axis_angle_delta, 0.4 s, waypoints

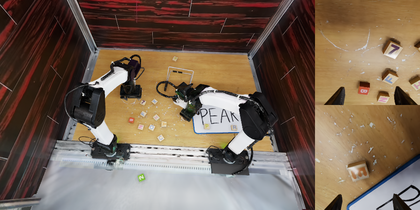R 212 -104 60, 7 -2 -100, 80 -60 7, 67. L 276 215 98, 1 0 -100, 5 -100 1, 62. Camera -173 49 889, 46 3 -89, 5 -100 0

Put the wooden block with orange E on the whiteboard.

right position: 0.1 2.0 -3.2; rotation: 0.01 0.24 0.97 15.5; gripper: 6.8
left position: 0.0 0.0 0.0; gripper: 6.3
